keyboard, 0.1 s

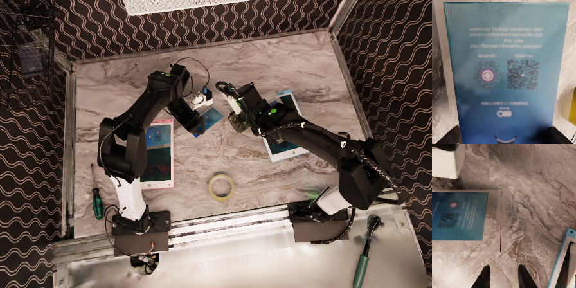R 55 801 363, -34 83 43, 78 -1 63, 26. L -85 841 338, 39 90 -21, 58 -42 -70, 75. Camera 918, -1 95 31, 100 2 0

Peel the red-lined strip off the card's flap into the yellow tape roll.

R> a2 f2 w1 x1 L> x13
